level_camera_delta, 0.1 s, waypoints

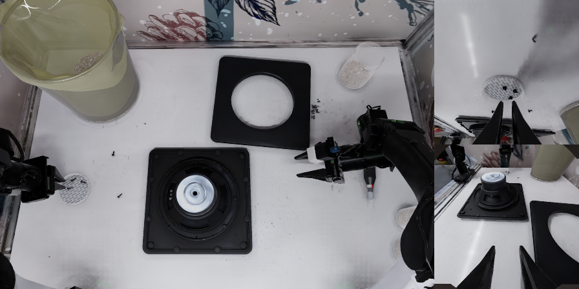R 196 751 187, -88 48 -5, -6 1 100, 41. L -416 800 155, 23 97 5, -17 -1 99, 16. Camera 848, -1 95 31, 100 1 0

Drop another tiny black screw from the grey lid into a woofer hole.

R500499500500500500499 L505503498498500498499
